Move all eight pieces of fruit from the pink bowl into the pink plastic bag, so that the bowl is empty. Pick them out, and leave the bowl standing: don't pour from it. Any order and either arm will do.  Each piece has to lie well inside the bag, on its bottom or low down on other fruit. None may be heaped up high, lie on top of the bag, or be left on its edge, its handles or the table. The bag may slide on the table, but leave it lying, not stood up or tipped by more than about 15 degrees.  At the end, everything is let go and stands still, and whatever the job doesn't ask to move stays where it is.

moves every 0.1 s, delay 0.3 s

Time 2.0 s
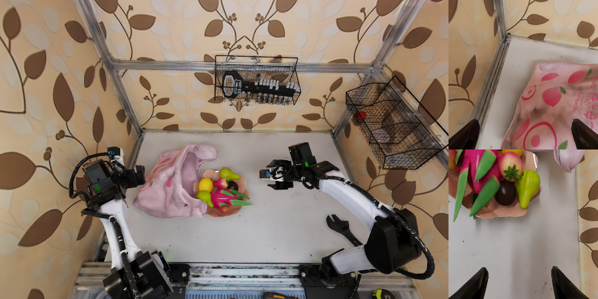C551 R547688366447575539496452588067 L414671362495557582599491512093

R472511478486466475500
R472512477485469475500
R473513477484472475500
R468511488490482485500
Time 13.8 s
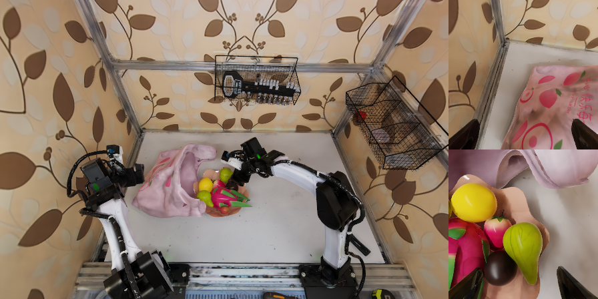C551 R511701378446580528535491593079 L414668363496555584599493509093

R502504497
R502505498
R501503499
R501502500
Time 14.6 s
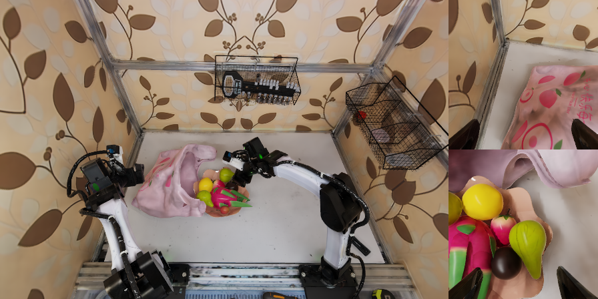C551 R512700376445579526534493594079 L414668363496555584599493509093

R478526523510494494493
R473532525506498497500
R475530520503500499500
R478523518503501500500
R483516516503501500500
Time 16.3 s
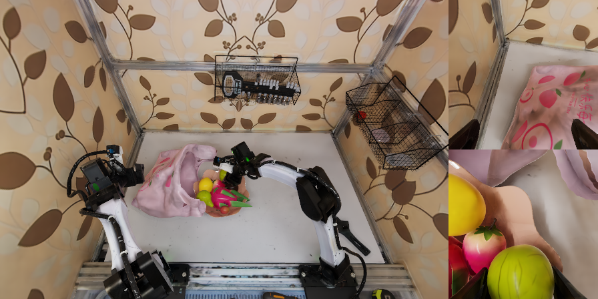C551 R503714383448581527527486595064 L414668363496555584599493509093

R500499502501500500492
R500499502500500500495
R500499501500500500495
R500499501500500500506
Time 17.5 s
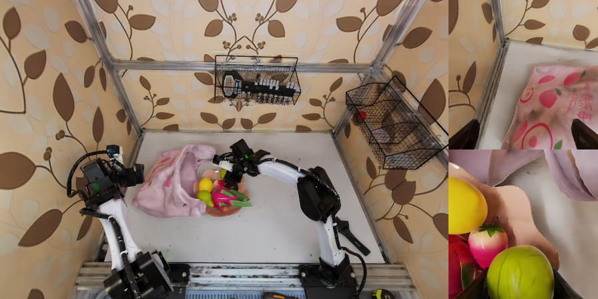C551 R504710382451583525529489595059 L414668363496555584599493509093

R431449483513500520500
R429470486512500519500
R427482492511500519500
R429500498510500517500
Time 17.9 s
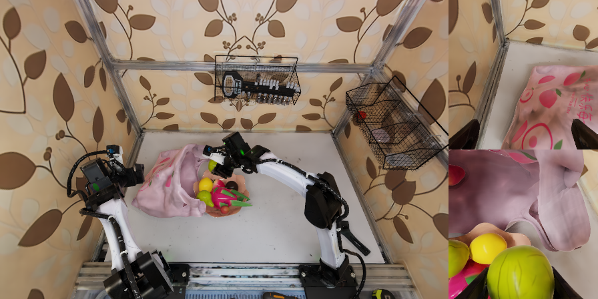C551 R489689378439572533530482594059 L414668363496555584599493509093

R431513500508499515500
R434517503508499515500
R435515506509498515500
R442518509508498514500
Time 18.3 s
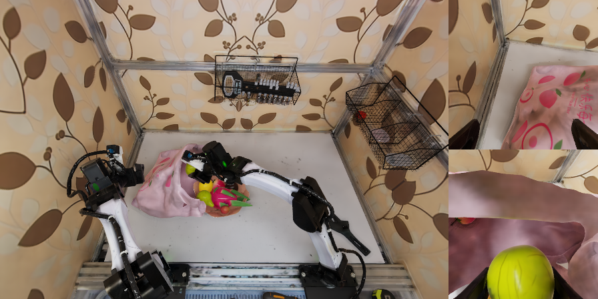C551 R466688373428559537530478593059 L414668363496555584599493509093

R448523511507498513500
R462529511504498508500
R472533510502499504500
R482526508501499503500
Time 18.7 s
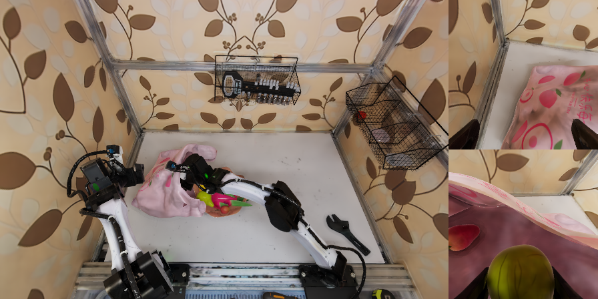C551 R447701374422550538529475592059 L414668363496555584599493509093

R488518505
R493506501
R495495500501499503500
R495488500502499504500
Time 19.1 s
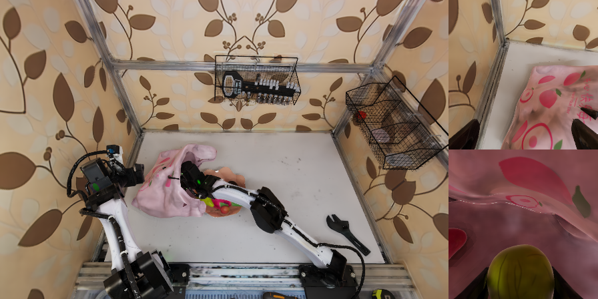C551 R438715377421548538529475592059 L414668363496555584599493509093

R495486500502499504500
R495487500502499504500
R495487500502499504500
R496488500501499503500
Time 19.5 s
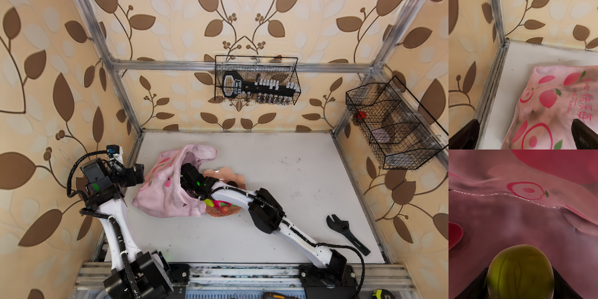C551 R438718378421548538529475592059 L414668363496555584599493509093

R497491499
R498494499
R499498498
R499499498
R499499498
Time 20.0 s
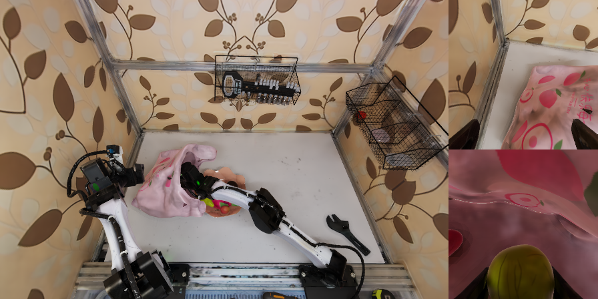C551 R437716378420546539530474592059 L414668363496555584599493509093

hold
hold
R500502499
R501502499
R501502499
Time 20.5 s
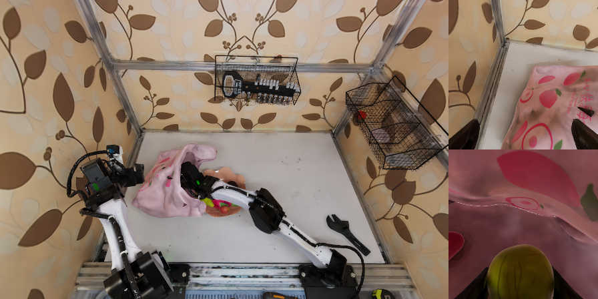C551 R437715378419545538529475592059 L414668363496555584599493509093

R501503499
R501503499
R501503499500500499516
R501503499500500499516
R501503499500500499511
R501502500
R507491498500503500500
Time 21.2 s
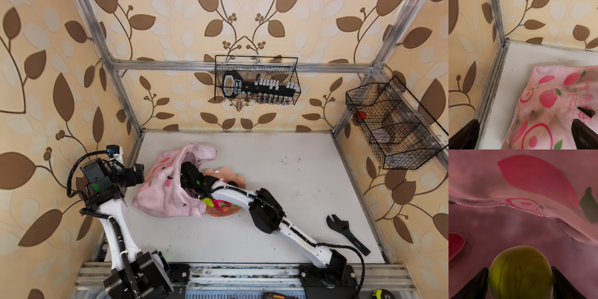C551 R437715378419545538529475592069 L414668363496555584599493509093

R512480497500506500500
R526464493500511498500
R537447491500516498500
R549437489501521498500
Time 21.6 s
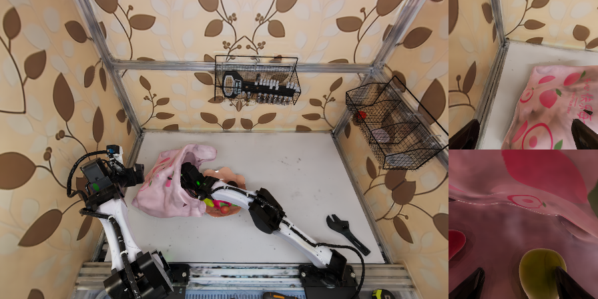C551 R438716377420546538529475592075 L414668363496555584599493509093

R555431490502524499500
R562443488502528497514
R568461485501532494514
R572482477499535490507
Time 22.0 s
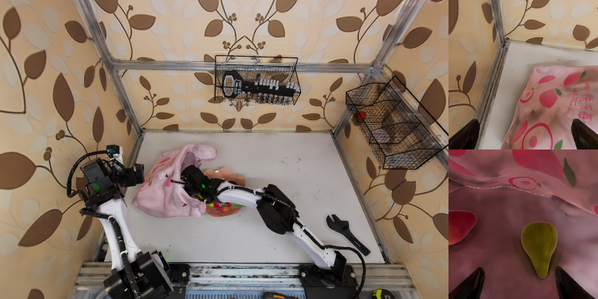C551 R449710371429554544538476590075 L414668363496555584599493509093

R573495470498538488500
R565502464498537488500
R558505461499536488500
R545509466500530491500
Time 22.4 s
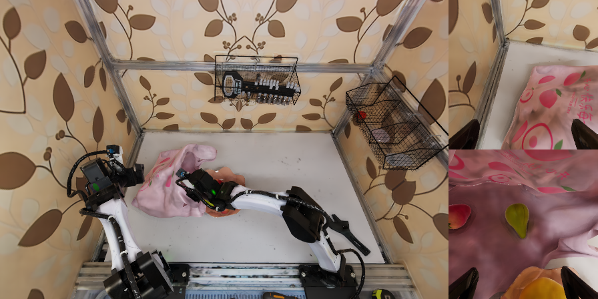C551 R467698362446558561558473577088 L414668363496555584599493509093

R537513472501525493500
R526511484502517494500
R517511491502510495500
R514509500502507495500
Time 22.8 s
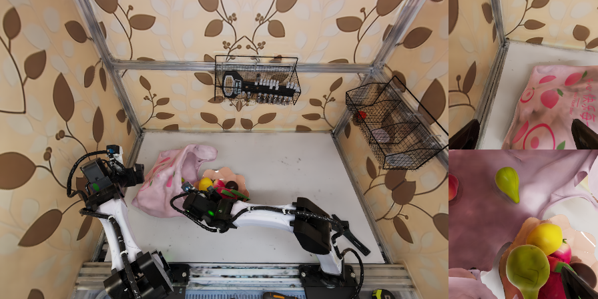C551 R477700346468565569573470562088 L414668363496555584599493509093

R512507504503505495500
R512507505503505494500
R511507505503504494500
R511507505503504494500
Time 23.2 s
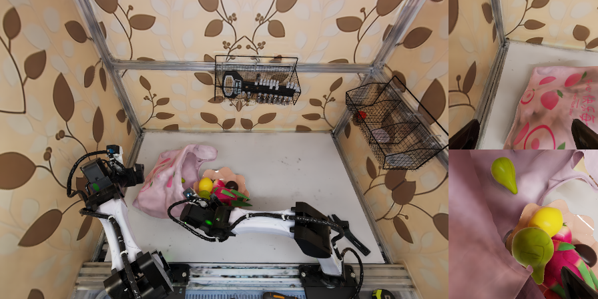C551 R479702342474566571577471556088 L414668363496555584599493509093

R510506505503503495500
R508506504503503495500
R506504503502502497500
R504504502
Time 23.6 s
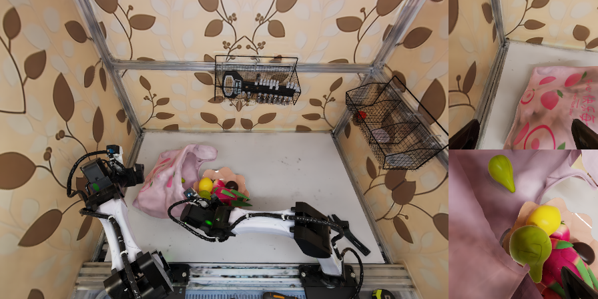C551 R480702342476566571578469555088 L414668363496555584599493509093

R502501501
hold
hold
hold
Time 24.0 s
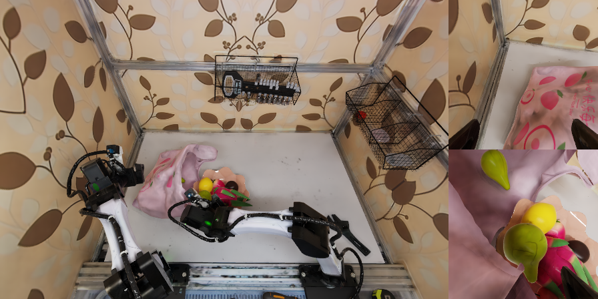C551 R482703343479565573578466553088 L414668363496555584599493509093

R484498504493488512495
R466495509487476524495
R469496513482473529492
R475484517481475533494
R477479514485481530500
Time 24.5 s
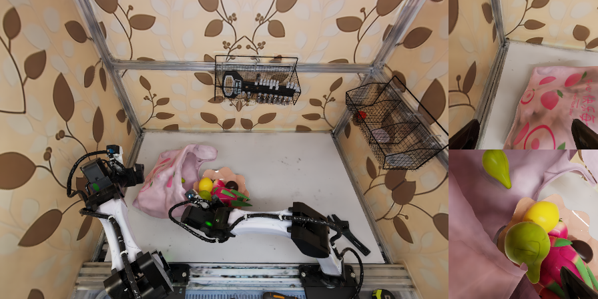C551 R482706343476567570576468556086 L414668363496555584599493509093

R478483510490485524500
R484491507495491513500
R491498506498496505500
R493498503500497502500
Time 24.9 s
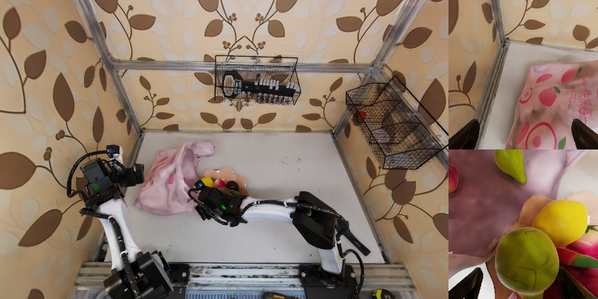C551 R481711351454571553572496569079 L414668363496555584599493509093

R492498502500497502500
R492496502500497503500
R492496502500497503500
R492496502500497503495
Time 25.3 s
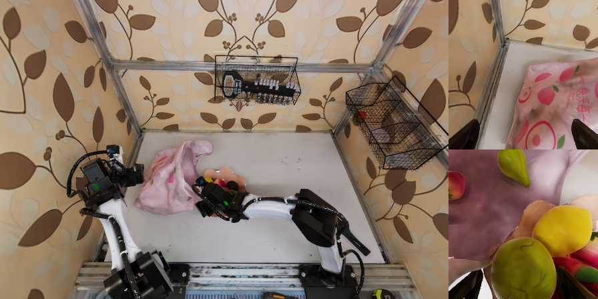C551 R480712352450570550571501570079 L414668363496555584599493509093

R492496502500497503495
R492496502500497503492
R493495501500497503492
R494495500500498502492
R495495499500498502492
